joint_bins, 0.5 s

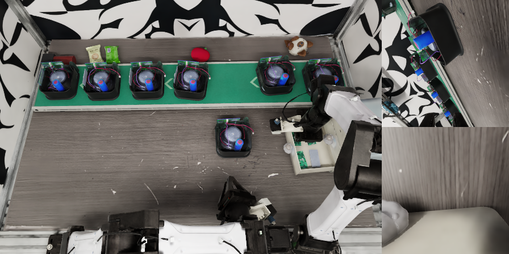R joints -9 109 69 -52 -4 -98, 325 -348 26, -1 8 -100, 100 -3 -1, 17. L joints -89 130 101 -66 -62 19, 157 -111 107, 88 7 -47, -45 39 -80, 16. Camera -17 -20 881, 41 2 -91, -1 -100 -2

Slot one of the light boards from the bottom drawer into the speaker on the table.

128 128 128 128 128 128 47 128 128 128 128 128 128 49
